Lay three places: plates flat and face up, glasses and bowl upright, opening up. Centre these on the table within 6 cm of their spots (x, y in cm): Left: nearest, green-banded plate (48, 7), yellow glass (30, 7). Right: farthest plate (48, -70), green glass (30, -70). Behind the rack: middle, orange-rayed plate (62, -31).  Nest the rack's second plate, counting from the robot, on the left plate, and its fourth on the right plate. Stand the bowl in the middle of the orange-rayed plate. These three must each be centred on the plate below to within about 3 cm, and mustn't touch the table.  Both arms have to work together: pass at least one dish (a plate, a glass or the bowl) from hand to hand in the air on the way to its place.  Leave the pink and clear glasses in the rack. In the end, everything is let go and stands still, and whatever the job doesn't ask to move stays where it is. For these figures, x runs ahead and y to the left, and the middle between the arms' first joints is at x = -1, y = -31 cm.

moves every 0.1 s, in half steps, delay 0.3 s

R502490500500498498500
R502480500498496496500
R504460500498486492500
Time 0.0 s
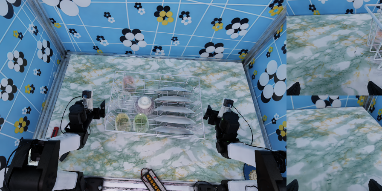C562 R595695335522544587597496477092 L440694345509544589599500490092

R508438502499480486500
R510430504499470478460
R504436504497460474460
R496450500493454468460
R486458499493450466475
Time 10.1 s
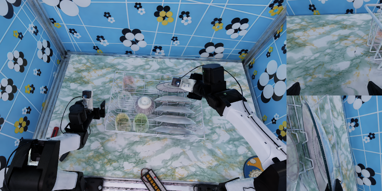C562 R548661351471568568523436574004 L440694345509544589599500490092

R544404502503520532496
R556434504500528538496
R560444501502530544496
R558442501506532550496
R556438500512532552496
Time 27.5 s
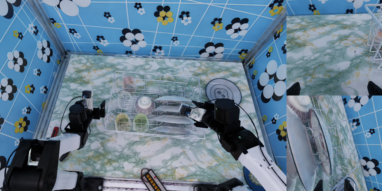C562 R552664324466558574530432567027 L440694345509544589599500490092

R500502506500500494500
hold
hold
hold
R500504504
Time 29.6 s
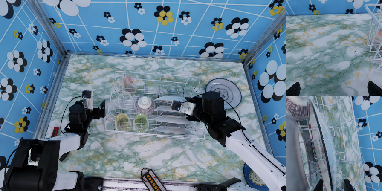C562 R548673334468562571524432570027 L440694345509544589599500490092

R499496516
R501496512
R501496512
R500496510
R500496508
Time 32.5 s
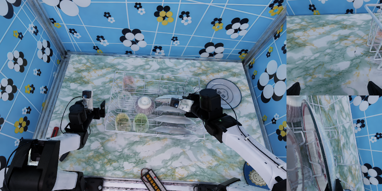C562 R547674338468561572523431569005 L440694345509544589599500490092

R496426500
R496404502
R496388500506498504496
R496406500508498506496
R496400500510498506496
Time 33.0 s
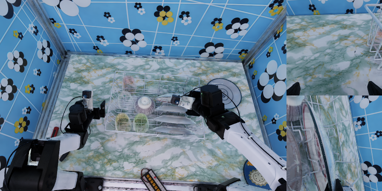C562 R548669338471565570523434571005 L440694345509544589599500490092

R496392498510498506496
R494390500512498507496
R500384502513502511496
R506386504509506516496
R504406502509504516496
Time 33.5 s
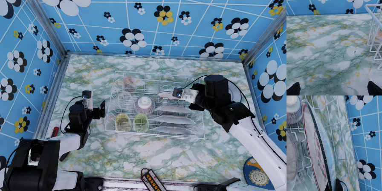C562 R548656338471567569523435573005 L440694345509544589599500490092

R512414507507512526496
R520430509505520532496
R530442509502526540496
R535442512504532546496
R535444512506532552496
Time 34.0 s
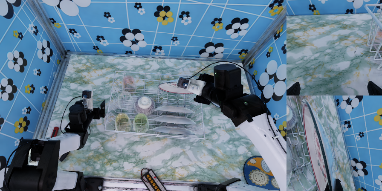C562 R549643338470565570528436571005 L440694345509544589599500490092

R534446510510534554496
R532448507512532554496
R530450505514532553496
R530448509514532555496
R531444513518534555496
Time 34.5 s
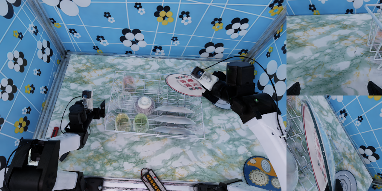C562 R559642340474566571558452566005 L440694345509544589599500490092

R533444515518534555496
R533444515520532553496
R533444515520532553496
R533444517520532553496
R533446517520532551496 L498492500498502502500
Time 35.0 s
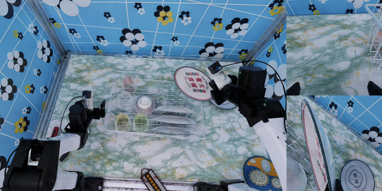C562 R567644340476564573581472551005 L440694345509544589599500490092

R535444516520532551496 L494484502496504502500
R537446516522532549496 L490462500490508506500
R537448514522532549496 L488438503489514513500
R537450514522532549496 L496424496481520517500
R535450516522532547496 L503432482471526519500
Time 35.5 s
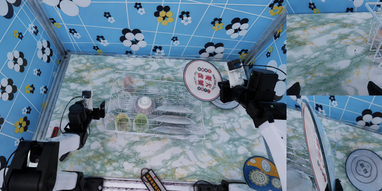C562 R579647341481562576597499525005 L440694345509546588599499490092

R535450516522532547496 L517456467461530520488
R537452518522532545496 L524474455455532522488
R537460520522532545496 L538490448453534520494
R539466520520532545496 L546492446455534520500
R539474522520532545496 L560494443457536520500
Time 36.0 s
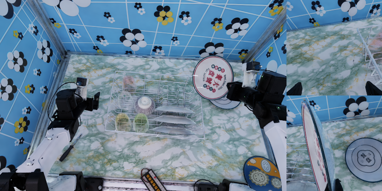C562 R589649341486561578597525498005 L439674347514550585598508480084

R539478524518532543496 L568492443461536518500
R537486526518532543496 L571498441461536518500
R535492526518530543496 L573508441461534520500
R531498527518530543496 L575516441461532522500
R529500529520530541496 L573518441463528524500
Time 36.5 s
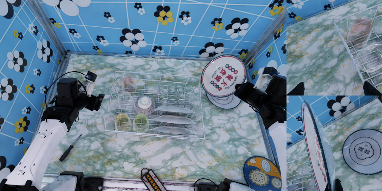C562 R598651341491561579585546474005 L447667342522566572591512461081

R517486529521520529496 L546518452471518519500
R515488529523520527496 L542514456473518519500
R517492531523522529496 L548512454473520521500
R515484529525518521496 L538508464477516517500
R515496527523522525496 L548508460477520517500
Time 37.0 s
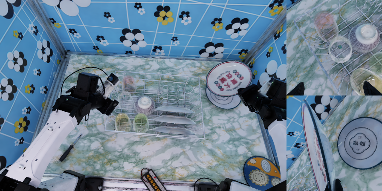C562 R605660342495564577561563452005 L466666334529580552579511439081

R515504527523526527496 L550508456473520519500
R513492527525520519496 L536508464479516517500
R517504527523524521496 L546508458477518517500
R519510527525528525496 L544510454473520521500
R521524527525532527496 L556510453471522523500
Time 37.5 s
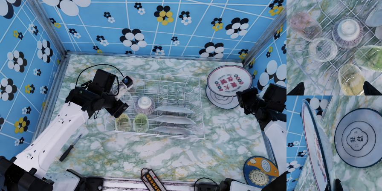C562 R607667342496564577542571443005 L476666330528587541570510429081

R519530523523532527496 L558516449471524523500
R517514525525526519496 L534522448473518521500
R517498527529522513496 L516522455477512519500
R517484531530518507496 L506522462481510517500
R515478531530514503496 L506520466485508515500
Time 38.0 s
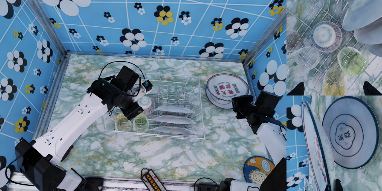C562 R608681341498566575516574435005 L491666325527592527557507418081

R513478529528510501496 L505518470485508515500
R511476528526508499496 L503516474487506513500
R511472526526504497496 L499512480488504511500
R511472524526504495496 L495514478490504510500
R509472524526502495496 L495514480490504510500
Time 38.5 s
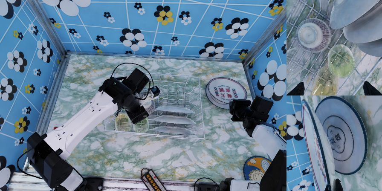C562 R610689341501566575499575434005 L496669320523596518550504414081

R509474524524502495496 L497516480490504510500
R509476524524502493496 L497520480488504511500
R509472524524502493496 L495516482490504510500
R509466524524500491496 L493512482490502510500
R509462524524500491496 L491508482492502508500
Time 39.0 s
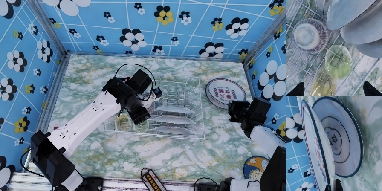C562 R610693341501565576494575435005 L498670319522596515548503413081

R509458524524498491496 L491508484492502508500
R509460524524498489496 L489508484492502508500
R509460522522498491496 L489508484492502508500
R509460522522498491496 L489508484492502508500
R509460522522498491496 L489508484492502508500
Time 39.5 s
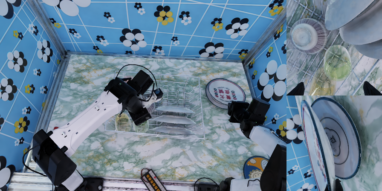C562 R610694341501565576493576435005 L498671319522597515548502412081

R509460522522498491496 L489508484492502508500
R509460522522498491496 L491506486492502508500
R507462522522498491496 L494504490494502506500
R505464520520498491496 L496502494
R503468518518498491496 L498502496
R503470516516498493496
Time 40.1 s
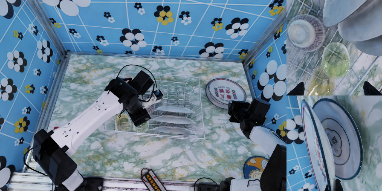C562 R610693341502564577493577436005 L498671317520597512548501412081

R503472514514498493496
R503472514514498493496
R503472514514498493496
R503472514512498493496
R503472514512498493496
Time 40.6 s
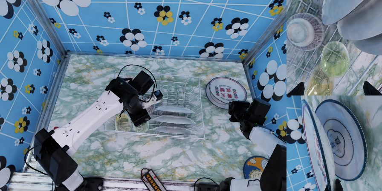C562 R611692342503562579494579438005 L497672317519598511547501412081

R503472514512498493496
R503472514512498493496
R503472514512498493496
R503472514512498493496
R503474514512498493496
R503476512512498495496
R502480508508500496496
R500484506506500498496
R500488504
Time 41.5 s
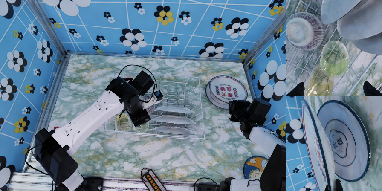C562 R611691343503560580495580440005 L497672317518598511547501412081

R502488502
R502494504 L500504500
R500502508506498498496 L500508500500498500500
R501518514508498496496 L502518500500494500500
R501538518508498496496 L504530502500492500500
R501562518506498498496 L506544502500488500500
R503572516504500498496 L504552502500484500500
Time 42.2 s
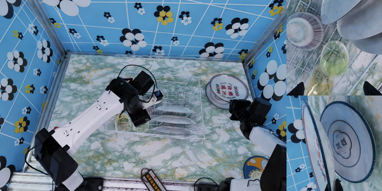C562 R611690343504558581495581442005 L497672317518598511547501412081

R501564514 L504556504500484500500
R501550514508500498496 L506554508502486500500
R501532512508500498496 L504552508502488498500
R498534504 L504552506502490498500
R496530498496500502496 L502550506502492498500
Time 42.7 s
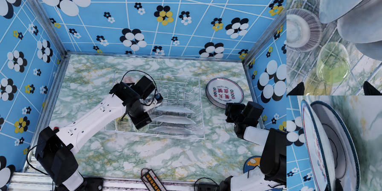C562 R612703345504557582496582443005 L498678316517598511550501414081

R496530494490500502496 L502546506502494498500
R494528490488500505496 L502534504502494498500
R494526490480500505520 L500532504
R494526490474500505520 L500528502
R494524490470500505515 L498530500
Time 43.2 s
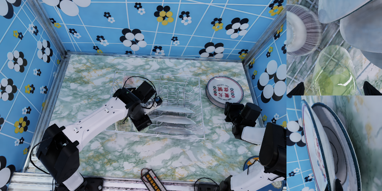C562 R613704347505553585498585447005 L499686317517598512552501415081

R491524484462500506500 L496532500
R489524480456500506500 L496534500
R491526478456502504500 L496530498
R491528472458502504500 L496526498
R491534466460502504500 L496522498
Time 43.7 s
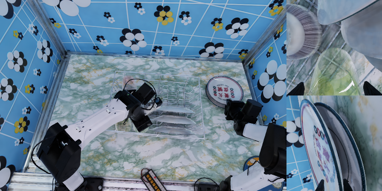C562 R613703349504558581497581442023 L499689317518598513553501415081

R490536464466502503500 L496520498
R491536466470502503500 L494518498
R491534468474502505500 L494518496
R491528472478502505500 L494516496
R491526474480502503500 L494516496
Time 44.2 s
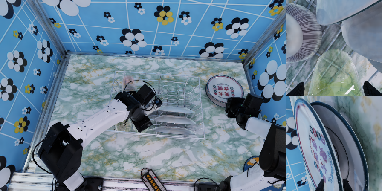C562 R613702350503566575498575434023 L499691317518597513553502415081

R491524476480502503500 L494516496
R493524476480502503500 L494516496
R493524476482502503500 L494516496
R493524476482502503500 L494512496
R493524476482502503500 L496508500
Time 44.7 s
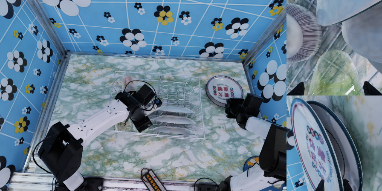C562 R613703349503569573497573431023 L499692317518597513553502415081

R493524476482502503500 L500502500
R493524476482502503500
R493524476482502503500
R493522478482502503500
R493518480486502503500
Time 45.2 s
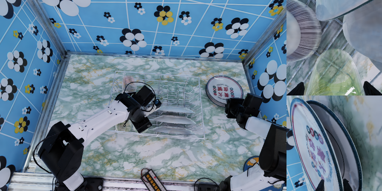C562 R613703349503569572497573431023 L499693317517598513554501416081

R495514484488500503500
R495514484490500502500
R495516484490500504500
R495516484490500504500
R495516484490500504500
